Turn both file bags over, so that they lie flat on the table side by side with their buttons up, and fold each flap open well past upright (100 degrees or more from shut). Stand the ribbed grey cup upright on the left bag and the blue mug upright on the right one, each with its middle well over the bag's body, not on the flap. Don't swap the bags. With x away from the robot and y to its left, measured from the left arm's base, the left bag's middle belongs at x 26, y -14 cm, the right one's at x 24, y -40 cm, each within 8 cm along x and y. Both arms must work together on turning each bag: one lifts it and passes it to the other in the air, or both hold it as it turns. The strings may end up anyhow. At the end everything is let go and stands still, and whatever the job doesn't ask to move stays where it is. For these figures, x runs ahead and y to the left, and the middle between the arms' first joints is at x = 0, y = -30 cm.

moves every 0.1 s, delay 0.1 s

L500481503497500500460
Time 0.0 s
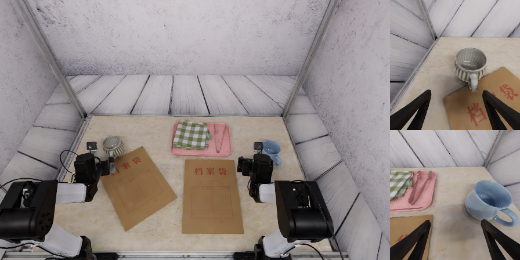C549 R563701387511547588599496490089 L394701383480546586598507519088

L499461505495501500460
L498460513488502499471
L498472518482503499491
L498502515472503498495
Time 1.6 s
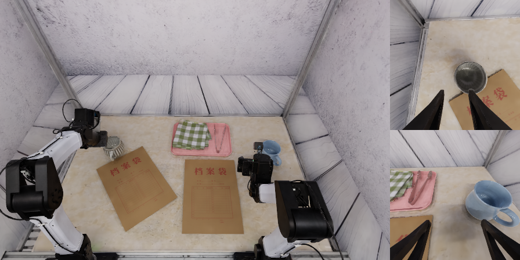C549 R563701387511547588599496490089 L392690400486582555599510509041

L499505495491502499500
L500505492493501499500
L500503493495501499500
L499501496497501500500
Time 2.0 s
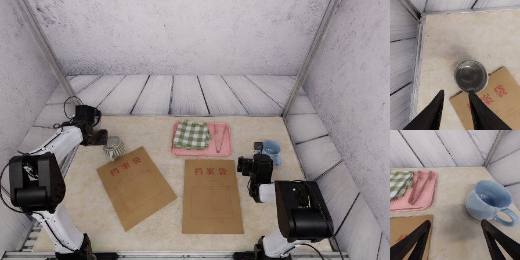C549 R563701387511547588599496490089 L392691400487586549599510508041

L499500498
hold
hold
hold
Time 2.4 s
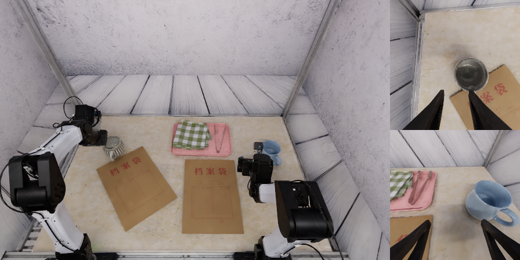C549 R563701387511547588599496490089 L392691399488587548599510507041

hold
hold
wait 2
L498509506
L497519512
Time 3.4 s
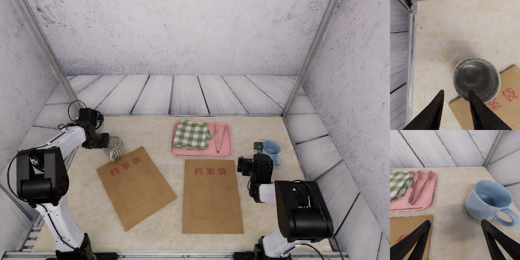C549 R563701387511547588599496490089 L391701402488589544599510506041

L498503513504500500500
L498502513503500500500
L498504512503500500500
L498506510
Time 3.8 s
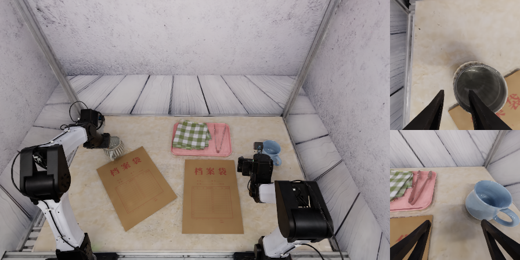C549 R563701387511547588599496490089 L390703404488589545599510506041

L498506509
L498506509
L498505509
L499502508
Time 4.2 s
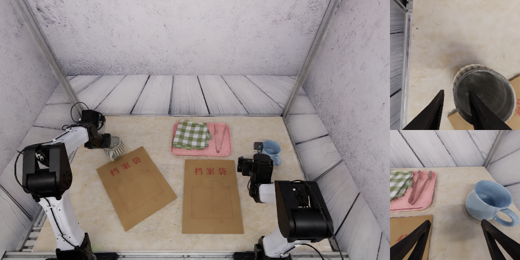C549 R563701387511547588599496490089 L390706406488589545599510507041

L499499507
L499497506
L499497506
L500498505
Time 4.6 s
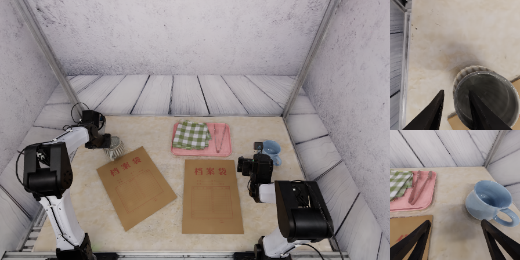C549 R563701387511547588599496490089 L389706406488588545599510507041

L500498504
L500499502
hold
hold
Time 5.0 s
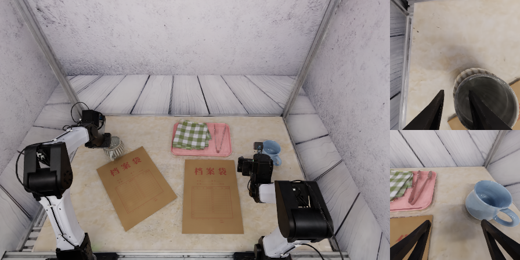C549 R563701387511547588599496490089 L389706407488587547599510507041

hold
hold
hold
L500501499500500500460
L500501499500500500460
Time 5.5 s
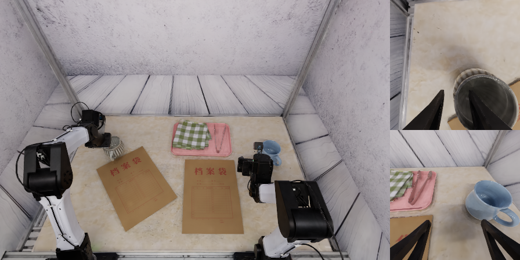C549 R563701387511547588599496490089 L389706408488587547599510507017

L500501499500500500483
L500501499499500500494
L500501499499500500494
L500501499499500500494
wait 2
L497488501
L495476504
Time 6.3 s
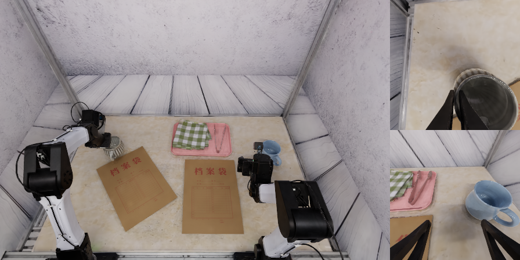C549 R563701387511547588599496490089 L389706408488588547599510507007

L484474513500497500494
L476475521502495500494
L478480521504495500494
L480490517503496500494
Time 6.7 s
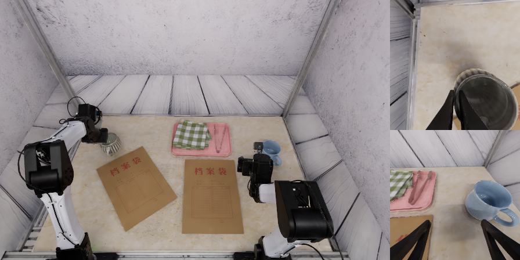C549 R563701387511547588599496490089 L383702412486588545599510510007

L486496514502497500494
L488495516503497500494
L492490514504498500494
L494489511505498500494
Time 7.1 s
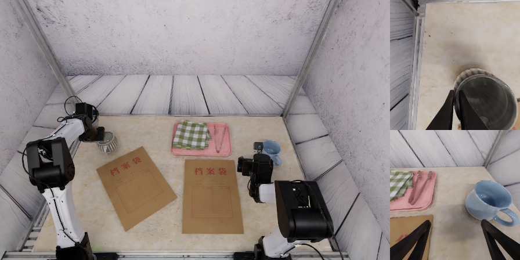C549 R563701387511547588599496490089 L379705414486590542599510512007

L496491509505499500494
L497494509505499501494
L497494509505499501494
L497497509505499500494
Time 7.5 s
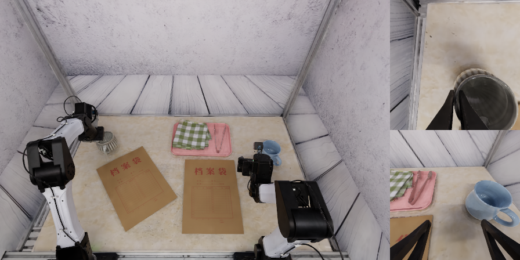C549 R563701387511547588599496490089 L379706415486590542599510513007

L498500508505499500494
L498503507504499500494
L498504506504499500494
L499504504
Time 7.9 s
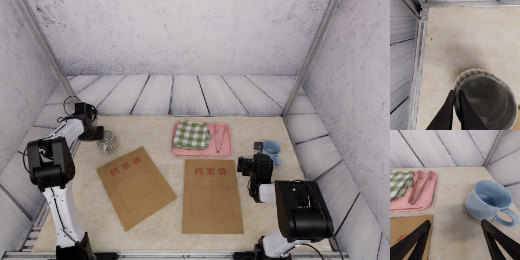C549 R563701387511547588599496490089 L378706416485588544599510513007

L499504502
L499504501
L499504500
L500504499
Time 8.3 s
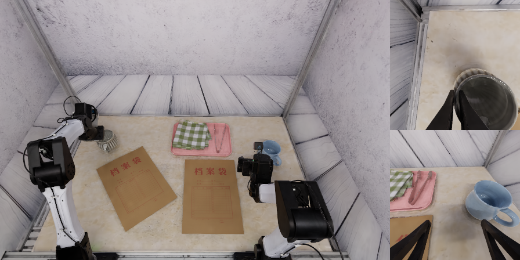C549 R563701387511547588599496490089 L378706417485588546599510513007

L500504499
L500504499
L500504498
L500504498
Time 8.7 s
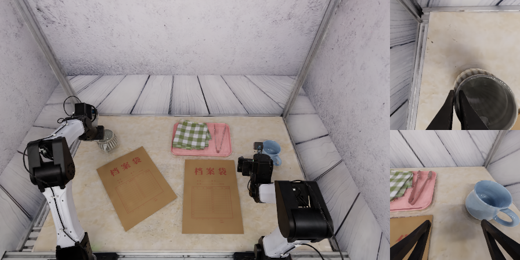C549 R563701387511547588599496490089 L378706417485587546599510513007

R500500500500500500491 L500504498499499500534
R500500500500500500491 L500504498499499500534
R500500500500500500495 L500503498499499500524
L500502498
hold
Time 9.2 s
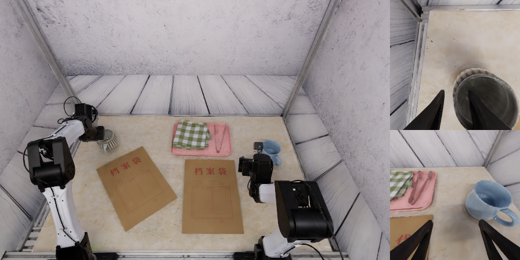C549 R563701387511547588599496490080 L378706417485587546599510514039

hold
R494493492500497500500 L502488493
R488487484500494500500 L504475486
R482480477500492500500 L507463478501499496500
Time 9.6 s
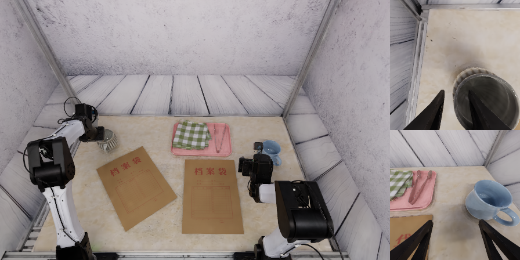C549 R562701385510548587600496491080 L378707416485588545599509514039

R479477475500490500500 L509449473503498492500
R478481474499489500500 L511449467506496486500
R479487471496489500500 L512459463507494480500
R478490469495489500500 L514473460507494476500
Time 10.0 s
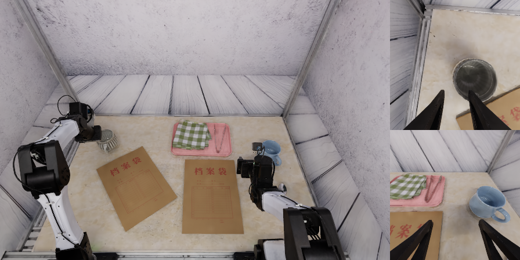C549 R556691378501544590600497500080 L380697407492588547598499518039

R478490469495489500500 L517480462507494474500
R478491469495489499500 L519481466509494474500
R479493469494489499500 L520478470512494474500
R479493469494489499500 L519478472513494474500
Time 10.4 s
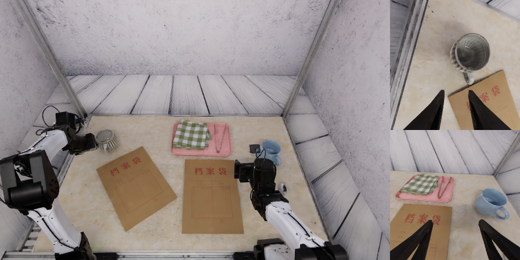C549 R550684370492544589599498510080 L384698392509587548593475528039

R480490470495489499500 L519478473514494474500
R480486472496489499500 L518481473514494474500
R480481473497489499500 L519484473514495474500
R479478474498489500500 L519486474514495475500
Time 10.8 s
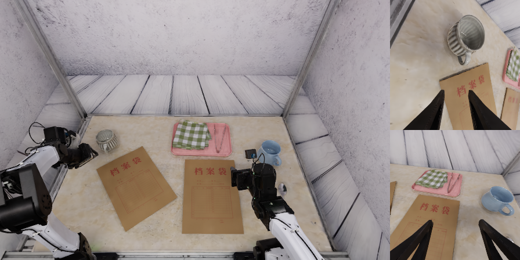C549 R544681362482547587598499521080 L387699379524579556580451535039

R480478473498490500500 L519487474514495475500
R480479472498490500500 L518489474515495475500
R481479472498490500500 L517491474515495475500
R484480474498492500500 L516493476515496476500
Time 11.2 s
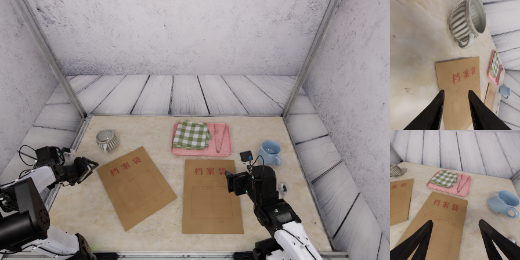C549 R536674354472547583594499533080 L392703367536568564561431539039

R487482476499493500500 L515492480515497479500
R491485481499495500500 L512489487514499483500
R495487485 L509490493514500488500
R497488489499499500500 L506491498513501492500
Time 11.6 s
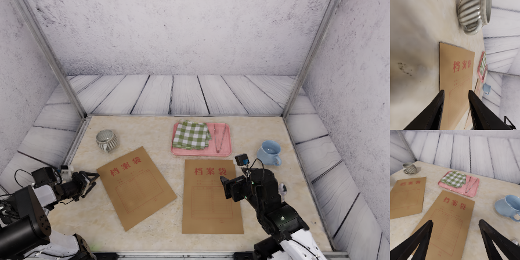C549 R532670347464548580591499541080 L395706359544555571543418538039

R497487490 L506494498511502494500
R499486493501500502500 L505495499509502496500
R499487494 L504496500507502496500
R500487495502500502500 L504497499506502497500
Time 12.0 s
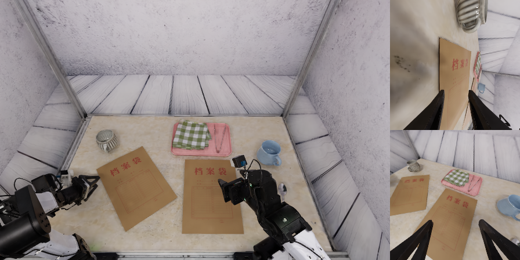C549 R530669344463550578590499543080 L396708358545549574538414534039

R499486495 L503498499506502497500
R499485495503500502500 L503499498506502497500
R499485495503500502500 L503498498506502497500
R501487497502501502500 L503495500505502498500
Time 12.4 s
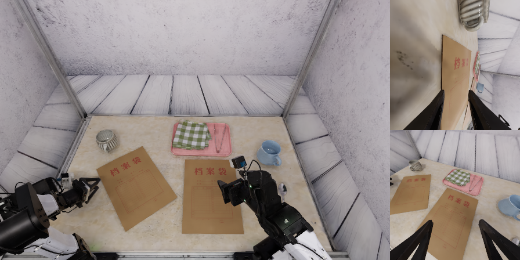C549 R529668343461550578589499545080 L397711356546547575535413533039

R502488498502501502500 L503492501505502499500
R502489499502501502500 L503491502505502499500
R502489499503501502500 L503492501504502499500
R502489500503501502500 L503492501504502499500
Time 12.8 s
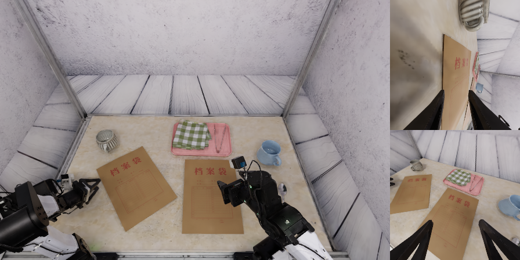C549 R529668343461550577589499545080 L397711356546546576535412532039

R502489500503501502500 L503492501504503499500
R502490500502501502500 L503493501503502499500
R501493500 L502495501503502500500
R500497500 L500496501
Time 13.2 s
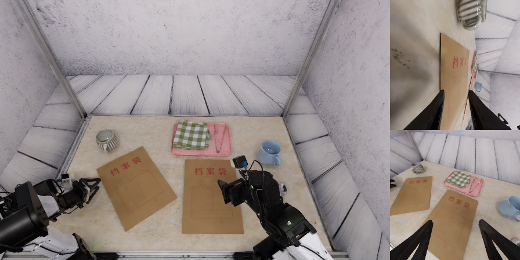C549 R529665342460548579589500545080 L398710357548544576534411530039

L500497501
L499498501
L499498501
hold
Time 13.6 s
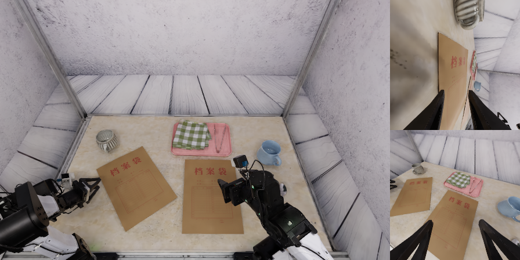C549 R529665342460547579589500545080 L398709357548543576534410529039

hold
hold
hold
hold
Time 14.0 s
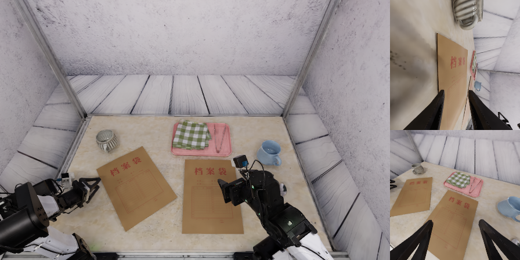C549 R529665342461547579590500545080 L398709357548543576535411528039

L499503501
L498506502
L498506502
L498509502
L498510503
L498508503
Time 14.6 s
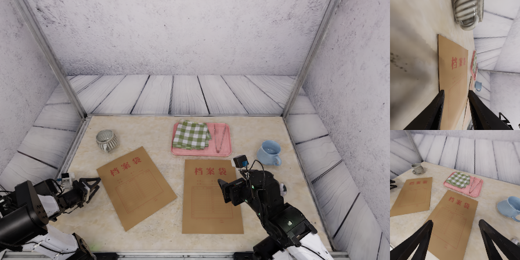C549 R529665342461547579590500545080 L397710357548543576535411528039

L498509503500501501500
L497509503
L498508503
L497508504
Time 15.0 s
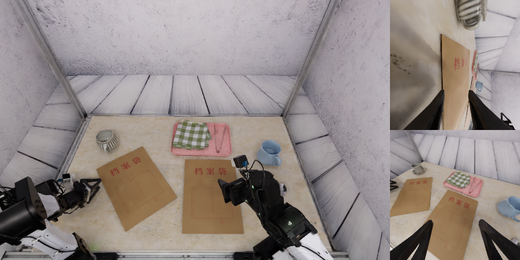C549 R529665342461547579590500545080 L397713357549543576535411528039

L497507505
L497507504
L499507504
L501507505
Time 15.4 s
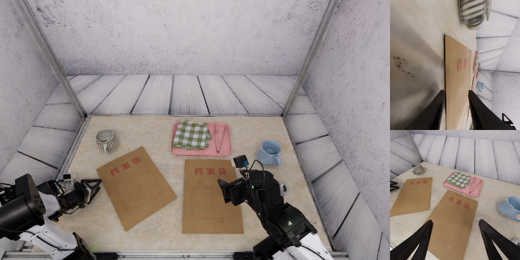C549 R529665342461547579590500545080 L397714358549543576536411528039

L502507505
L504509505
L506510504
L506511503
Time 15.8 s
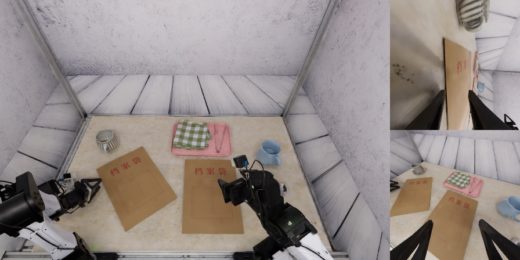C549 R529665342461547579590500545080 L396714360548542577537411525039

L506513502497499499500
L506514502497498499500
L506514501496498499500
L506514501496498499500
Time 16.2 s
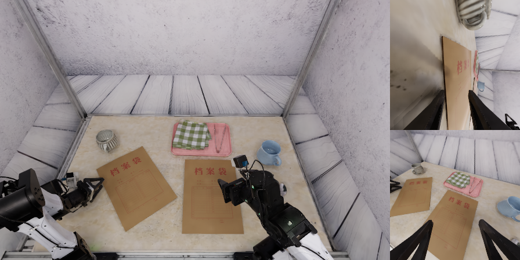C549 R529665342461547579590500545080 L398716361550541577537410524039

L504513503497498499500
L504514502497498499500
L505515501496498499500
L500500500500500500500
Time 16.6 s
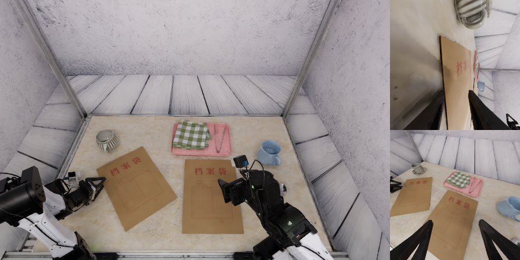C549 R529665342461548579590500545080 L399717363550539577538410521039

L500500500500500500500
hold
hold
L507501504
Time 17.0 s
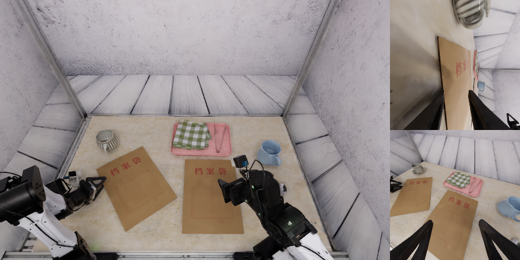C549 R529665342461548579590500545080 L399716363550539577538410520039

L512501507
L511502507
L510504507
L508506506497497499500
L508507506497497499500
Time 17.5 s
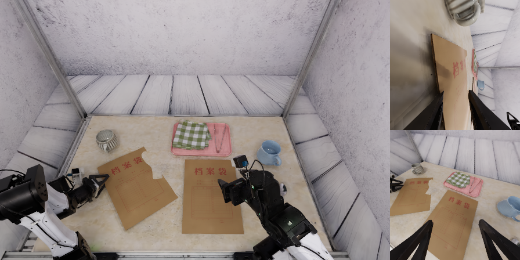C549 R529665342461548579590500545080 L403715366552537577539410517040

L507507505497497499500
L506508504497496499500
L506508504497496499500
L507508504497497499500
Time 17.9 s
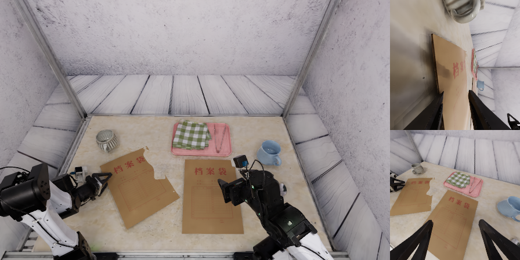C549 R529665342461548579590500545080 L405715367552537577539410518040

L505507504497497500500
L502506502497497500500
L500506501497497500500
L499506500497497500500
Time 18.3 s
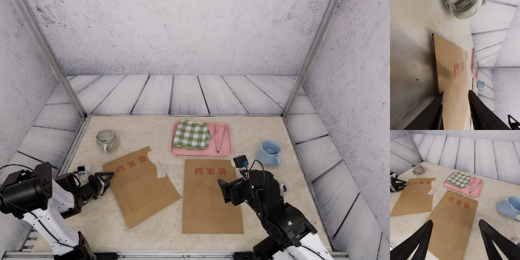C549 R529665342461548579590500545080 L407716368552538577539410518040

L499506500497497500500
L499506500497497500500
L500505500498498499500
L500504499
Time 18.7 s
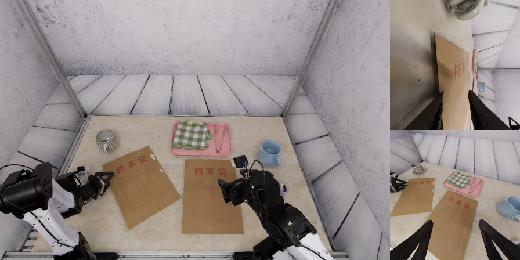C549 R529665342461548579590500545080 L406716368551539577539410520040

L500503499
hold
hold
hold
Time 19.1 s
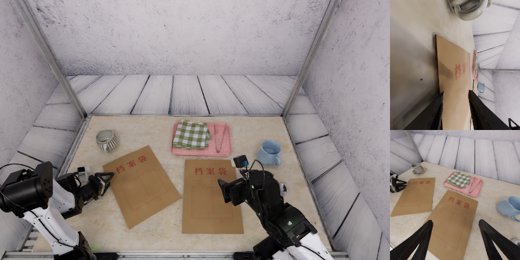C549 R529665342461548579590500545080 L406717368550539577538410521040

R487496497501501499500 L501501499500500500461
R474492493502502497500 L501501499500500500461
R465488491503504497500 L500500500500500500483
R470481495505510498500 L500502499
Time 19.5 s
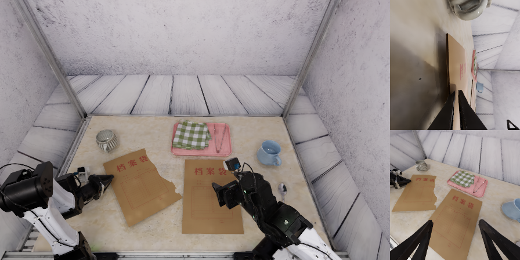C549 R521666339458550576587497550080 L407716368551538577536409521004

R480478500506514500500 L499488498
R484478502507514501500 L499473497500500503500
R489480503506513501500 L499465497
R487481500506511501500 L499461497499501503498
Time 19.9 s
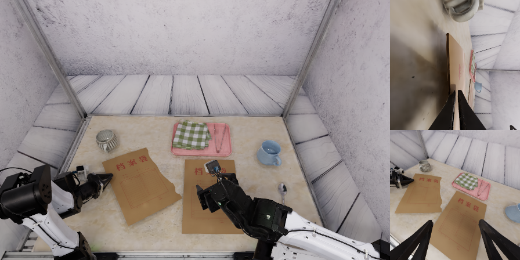C549 R509662336463549579588492546080 L407709368551536578536409519002

R485482499505510501500 L499463497497500503500
R484484498504508501500 L499463498497500502500
R485484498504508500500 L503460498498500505500
R484484497504508500500 L507460498497500506500
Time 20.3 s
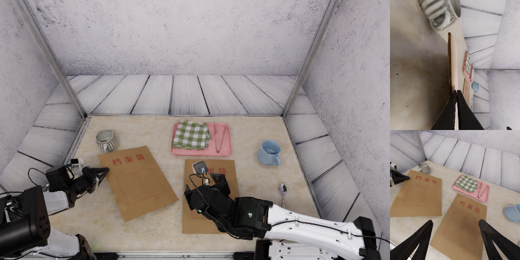C549 R501659335468547582590489542080 L407697368549539578540410519000

R483485496504507499500 L510459498497500507500
R483486496504507499500 L514458498497500509500
R483486496504507499500 L518460498496499512500
R483486495504506499500 L520462498496498514500
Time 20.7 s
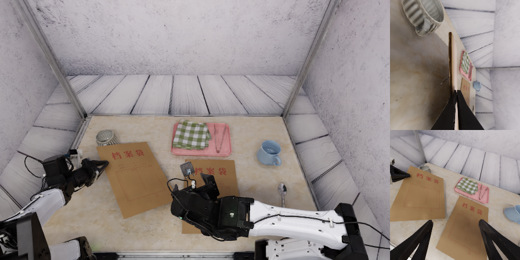C549 R493656333471545584591487539080 L412684368546544577550416518000

R482486495505506498500 L519461498496497515500
R482486495505506498500 L516461499497495516500
R483487496504506497500 L513462499497495516500
R483487495504506497500 L513461499498494517500
